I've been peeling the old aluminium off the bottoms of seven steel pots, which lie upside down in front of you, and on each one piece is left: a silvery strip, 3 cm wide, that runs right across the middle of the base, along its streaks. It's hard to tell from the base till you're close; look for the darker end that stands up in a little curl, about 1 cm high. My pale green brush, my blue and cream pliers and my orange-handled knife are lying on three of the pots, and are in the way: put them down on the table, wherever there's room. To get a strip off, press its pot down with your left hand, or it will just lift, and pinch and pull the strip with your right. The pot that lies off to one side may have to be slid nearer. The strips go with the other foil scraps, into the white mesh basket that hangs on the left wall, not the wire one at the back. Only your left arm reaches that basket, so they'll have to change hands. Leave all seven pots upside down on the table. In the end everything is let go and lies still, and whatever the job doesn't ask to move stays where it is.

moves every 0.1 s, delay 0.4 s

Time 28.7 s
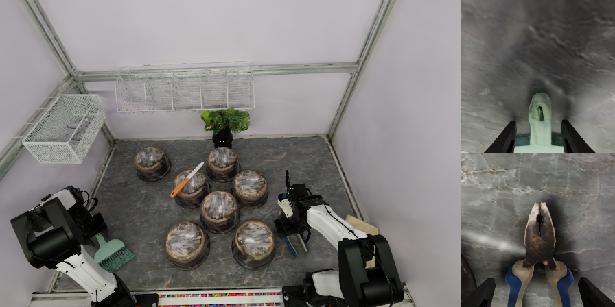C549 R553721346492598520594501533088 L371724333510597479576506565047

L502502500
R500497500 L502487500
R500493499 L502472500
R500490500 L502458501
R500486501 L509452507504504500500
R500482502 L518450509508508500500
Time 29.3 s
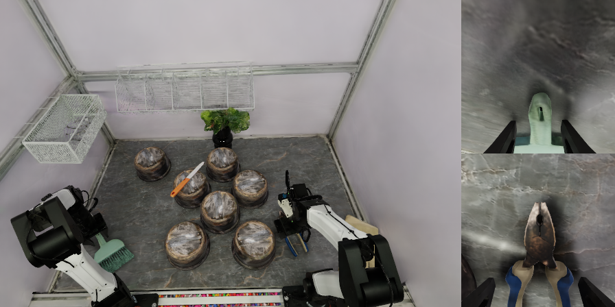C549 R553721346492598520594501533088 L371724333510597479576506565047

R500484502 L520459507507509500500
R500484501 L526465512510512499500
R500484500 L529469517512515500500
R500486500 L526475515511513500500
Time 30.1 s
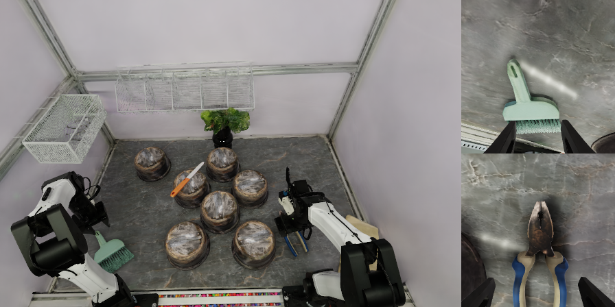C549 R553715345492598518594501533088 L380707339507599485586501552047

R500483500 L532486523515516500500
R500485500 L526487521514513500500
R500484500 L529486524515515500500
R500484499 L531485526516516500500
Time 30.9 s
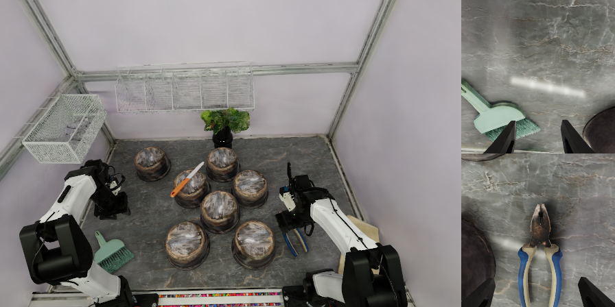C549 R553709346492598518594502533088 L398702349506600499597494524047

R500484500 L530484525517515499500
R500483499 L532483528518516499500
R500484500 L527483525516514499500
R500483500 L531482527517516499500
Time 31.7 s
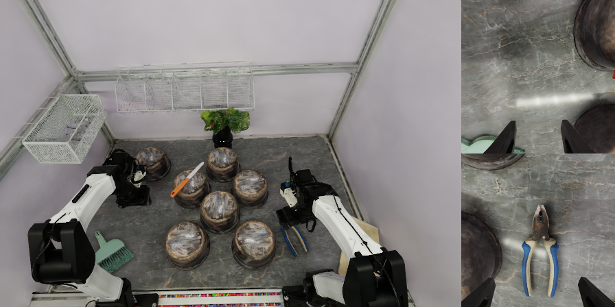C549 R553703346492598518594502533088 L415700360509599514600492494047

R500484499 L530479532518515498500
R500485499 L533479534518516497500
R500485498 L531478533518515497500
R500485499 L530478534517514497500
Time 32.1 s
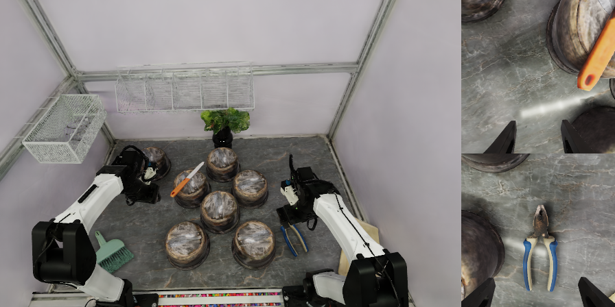C549 R553699346492598518594502533088 L424699365512597523597494477047

R500487500 L524479527515511497500
R500489499 L521479525514510497500
R500490499 L519479523514509498500
R500489499 L520480523513509498500
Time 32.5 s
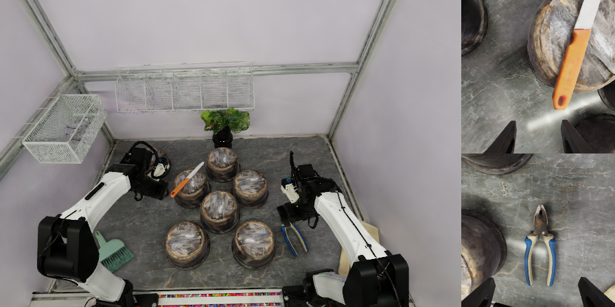C549 R553696346492598518594502533088 L432698371516594529593496463047

R500489500 L519480522513508497500
R500490500 L517480521512507497500
R500491500 L515480520512507497500
R500491500 L516479520512507497500
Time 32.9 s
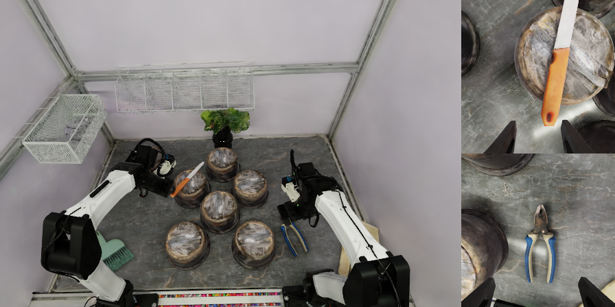C549 R553694346492598518594502533088 L437697374518593532590498456047

R500491500 L516480519512507497500
R500491500 L515480518511506497500
R500493500 L513480516510505496500
R500493500 L511481515510503496500
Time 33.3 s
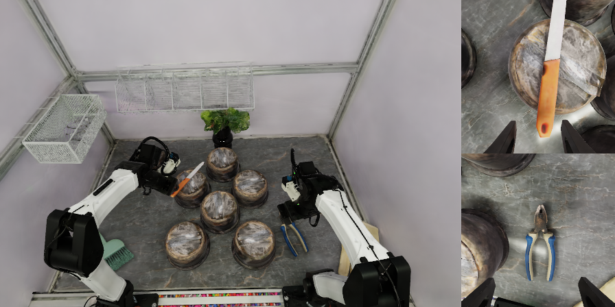C549 R553693346492598518594502533088 L439697377520592535587499451047

R499493501 L509481514509503496500
R499493501 L508481513509503497500
R500494501 L508482512508503497500
R500496500 L508482512508502497500
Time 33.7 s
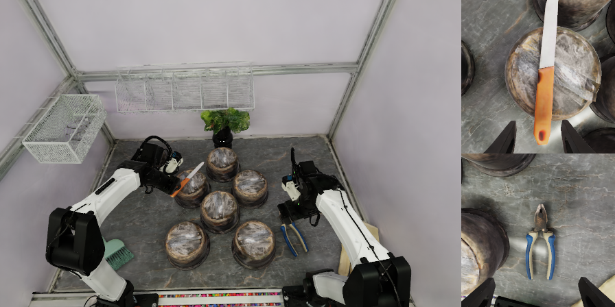C549 R553693346492598517594502533088 L441696378521591536586500449047

L507484511508502497500
L505488508506501498500
L503492504504501499500
L501494501
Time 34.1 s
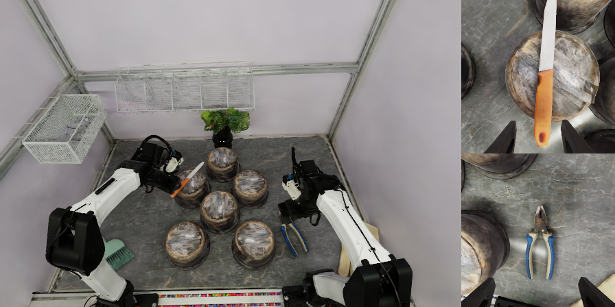C549 R553691346492598519594501533088 L442695379522590538585501448047

L500495500
L499495499
L499496499
L499496499
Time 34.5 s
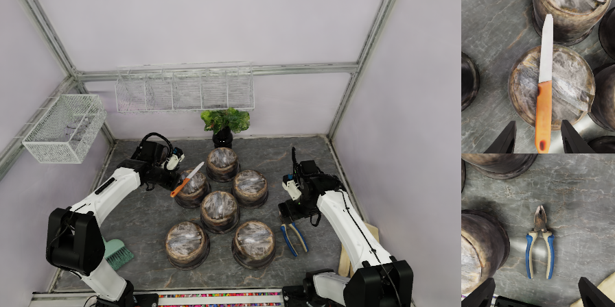C549 R553691346492598519594501533088 L443693381524588541584502447047

L499498499
hold
hold
hold
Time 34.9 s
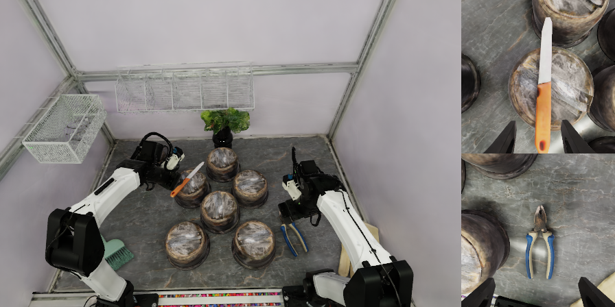C549 R553691346492598519594501533088 L443692381525587542584502446047

L502510500499501500500
L504518501499502500500
L506526501499503500500
L507535500497505500500
L505536499496504500500
L504534500496503500500
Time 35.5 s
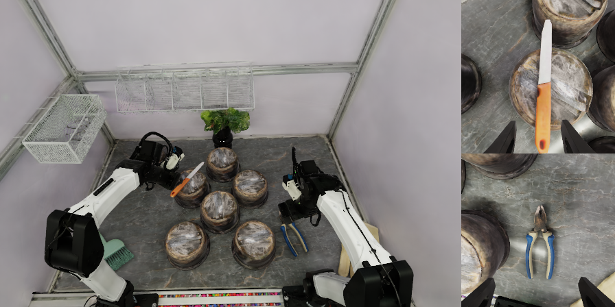C549 R553691346492598519594501533088 L443691382525587543584503446047

L502530498497501500500
L501528498497501501500
L500529496496500501500
L500529495495500501500
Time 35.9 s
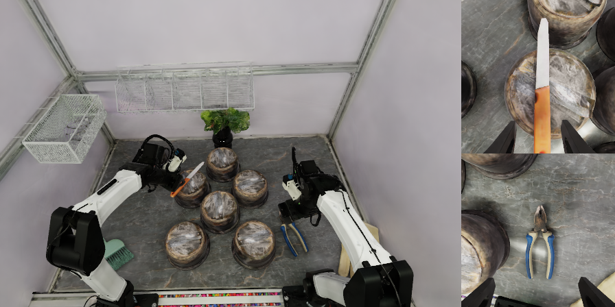C549 R553691346492598519594501533088 L445696382527586543582503444047

L499530493493500502500
L498530491492500502500
L498529490491500502500
L498528490492500502500
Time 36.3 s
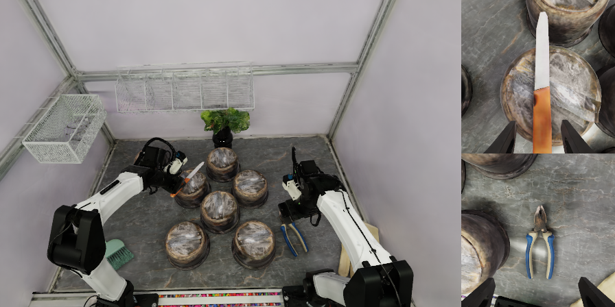C549 R553691346492598519594501533088 L445699383527586544582503443047

L497528489491500503500
L496530487490500503500
L496530486490500503500
L496528486490500503500
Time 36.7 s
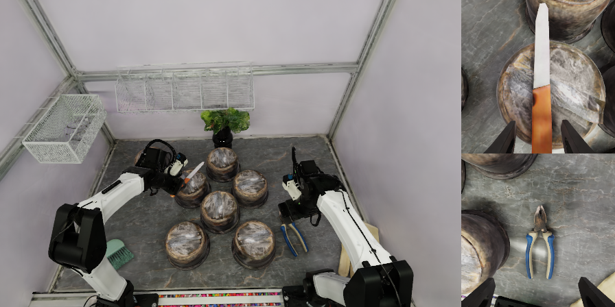C549 R553691346492598519594501533088 L445701382527587542582502443047

L496526487491500503500
L496525488491500503460
L497525489492499503460
L497525489492499503473
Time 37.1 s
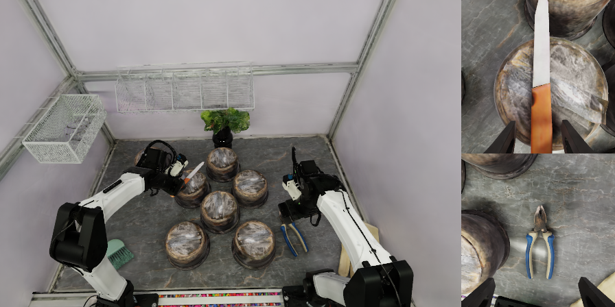C549 R553691346492598519594501533088 L445703382527587541582502443047

L497524489492499502480
L497524490492499503480
L497524490492500503480
L497523490493500503490
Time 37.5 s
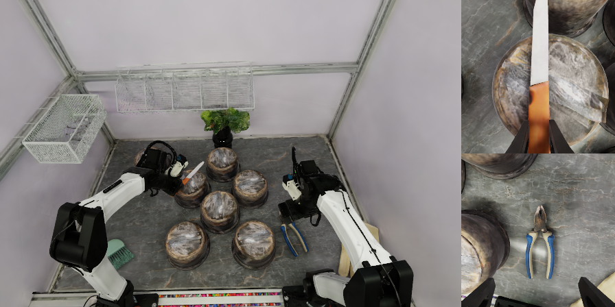C549 R553691346492598519594501533088 L445703381527588540582501443021

L497523490493499502490
L497523490492499502490
L497523490492499502490
L497523490492499503490
L497523490492499503490
L497523490493500503490
L497523490493500503490
L497509492494500502490
L498496495496499501490
L498483497498500501490
L499470500500500500490
L487465500502495500490
L474464498503491500490
L461473493502487500490
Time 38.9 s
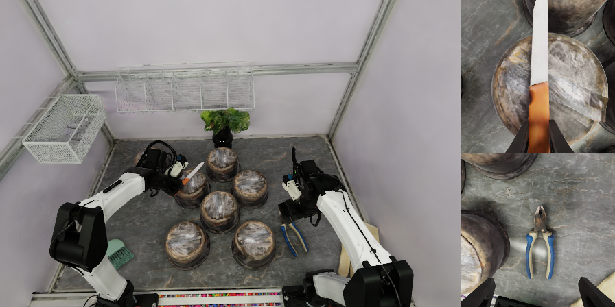C549 R553691346492598519594501533088 L444703380526589538582501443021

L452480493502484500490
L449488492502483500490
L465496491501488500490
L466497491500488500490
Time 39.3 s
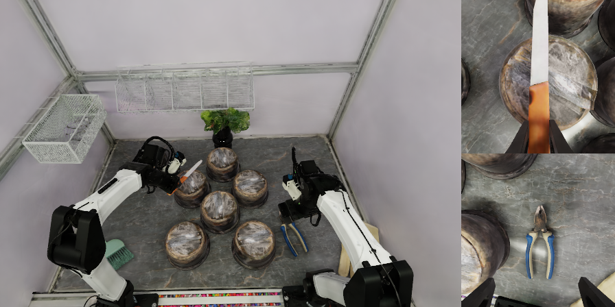C549 R553691346492598519594501533088 L440696379524589539584501446021

L464496492501487500490
L455494491502484500490
L464493493502487500490
L465492494503487500490
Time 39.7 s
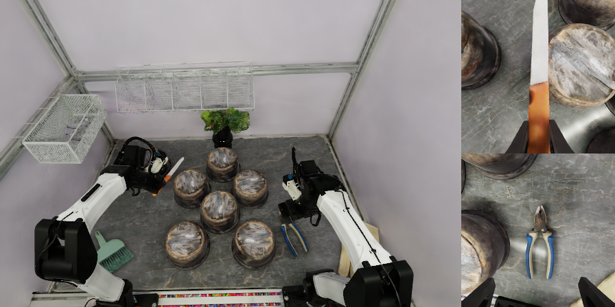C549 R553691346492598519594501533088 L428694377519589542590501457021

L464494494503487500490
L455495491502484500490
L465493494503487500490
L466492495504488501490
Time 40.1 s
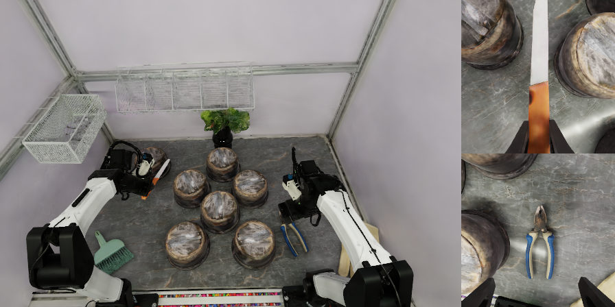C549 R553691346492598519594501533088 L416695375513589544595501469021

L464494494503487501490
L456494493503485501490
L464493495504487501490
L466493495504488501490
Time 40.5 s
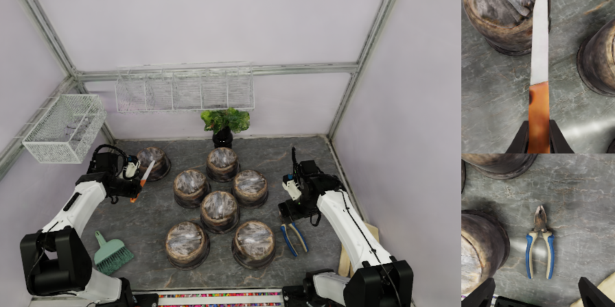C549 R553691346492598519594501533088 L405695372508589544598501482021

L464493494504487501490
L455493494504485501490
L465493496504488501490
L468500497504488501490
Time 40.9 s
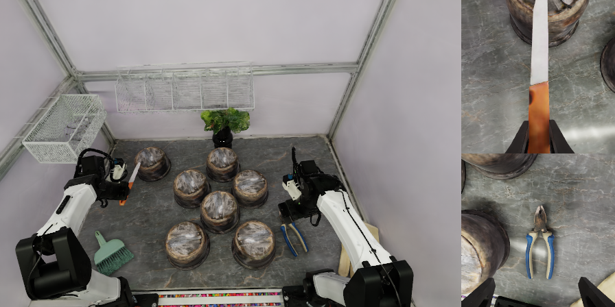C549 R553691346492598520594501533088 L394696370502590544600501494021

L468507498504487501490
L473508498503489501490
L476519500503491501490
L484529503503495502490
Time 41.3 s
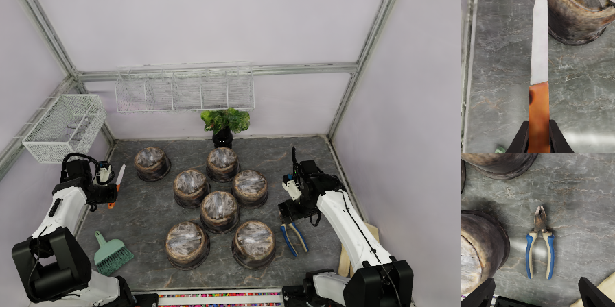C549 R553691346492598520594501533088 L383696367496589545600501507021

L488526503502497501490
L489528504503498502490
L489525508505498503490
L491525507505498503490
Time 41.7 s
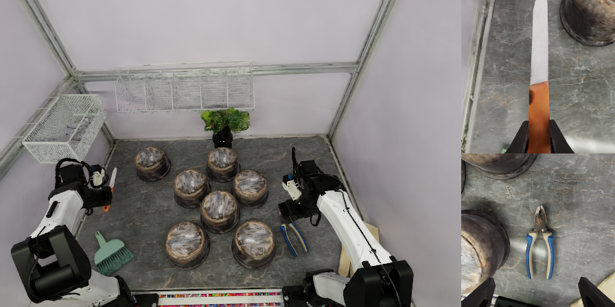C549 R553691346492598520594501533088 L377702365493589545599501515021

L492524507504498502490
L491518508505499503490
L491512509505499503490
L491510507505499503490
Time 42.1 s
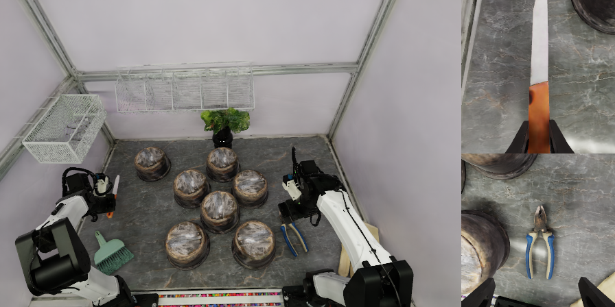C549 R553691346492598520594501533088 L377714364493590543599500516021

L492508507504498502490
L493508505504498502490
L493507504503498502490
L494508503503498502490
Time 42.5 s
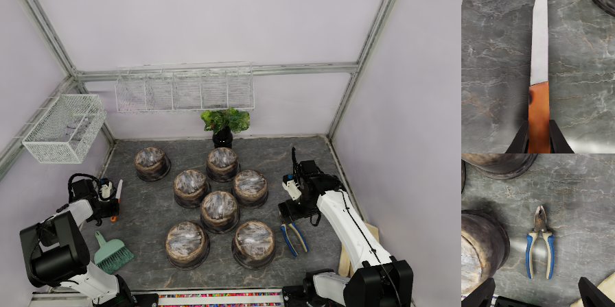C549 R553691346492598520594501533088 L376720365493590544599500516021

L494505503503499501490
L494506503502498501490
L494505503
L494504503
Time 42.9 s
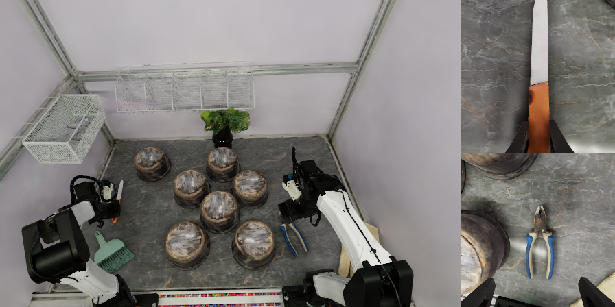C549 R553691346492598520594501533088 L376723365492589545599501516021

L494504503
L494504503502499501528
L494504503502499501528
L494504502502499501523
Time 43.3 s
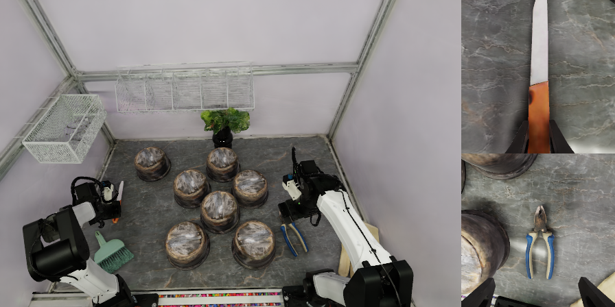C549 R553691346492598520594501533088 L376724365492589545599501516021

L496503499
L498503498
L500503497
L501503497
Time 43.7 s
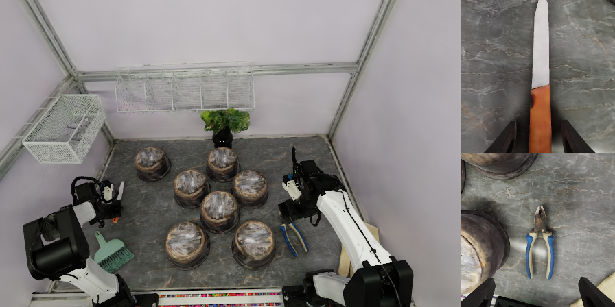C549 R553691346492598520594501533088 L375724367491588547599501516048

L501503496
L501502496
L501503497
L501502497
